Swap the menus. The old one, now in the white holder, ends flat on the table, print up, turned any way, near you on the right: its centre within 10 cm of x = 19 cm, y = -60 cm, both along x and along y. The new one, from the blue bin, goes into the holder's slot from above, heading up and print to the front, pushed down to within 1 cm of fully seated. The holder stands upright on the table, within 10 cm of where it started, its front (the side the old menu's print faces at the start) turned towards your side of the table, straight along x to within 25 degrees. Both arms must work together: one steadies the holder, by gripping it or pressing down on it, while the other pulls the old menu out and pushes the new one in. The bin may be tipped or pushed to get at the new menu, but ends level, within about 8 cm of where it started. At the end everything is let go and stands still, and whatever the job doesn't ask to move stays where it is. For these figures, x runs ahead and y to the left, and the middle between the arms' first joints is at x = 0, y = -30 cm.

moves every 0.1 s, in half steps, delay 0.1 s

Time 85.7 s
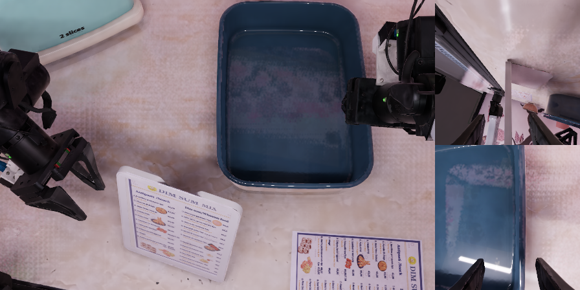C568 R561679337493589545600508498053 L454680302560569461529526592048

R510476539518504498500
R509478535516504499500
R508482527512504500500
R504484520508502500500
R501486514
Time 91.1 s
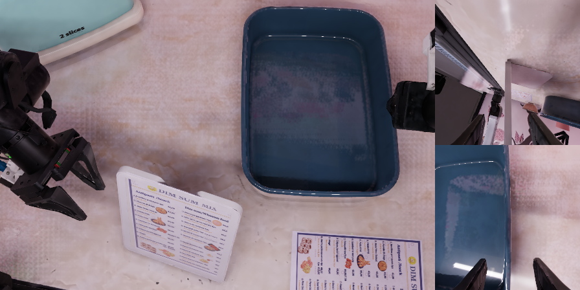C568 R576674334496585552600507496048 L454680302560569461529526592048

hold
hold
hold
hold
hold
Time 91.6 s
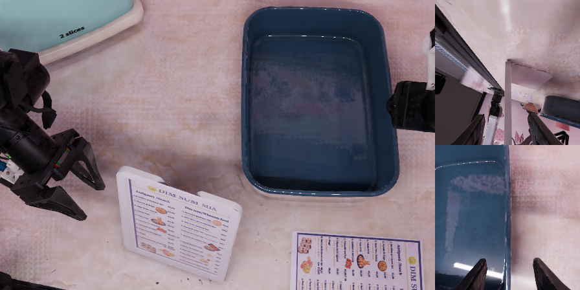C568 R576674334495585552600508496048 L454680302560569461529526592048

hold
hold
hold
hold
hold
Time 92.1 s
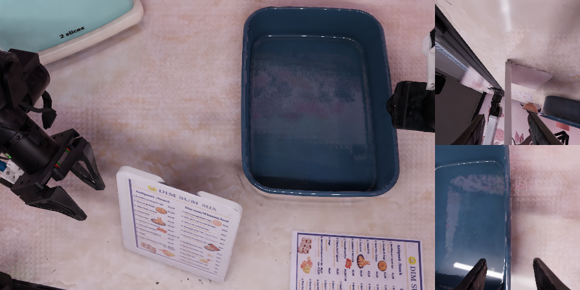C568 R576674334495585552600508496048 L454680302560569461529526592048

hold
hold
hold
hold
hold
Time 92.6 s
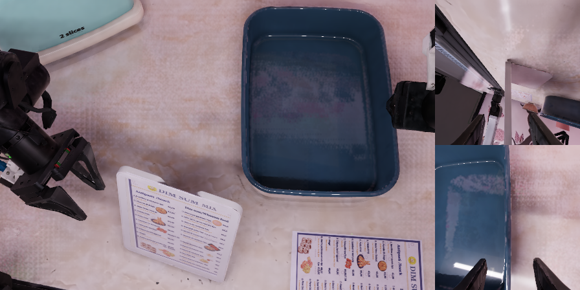C568 R576674334495585552600508496048 L454680302560569461529526592048

done
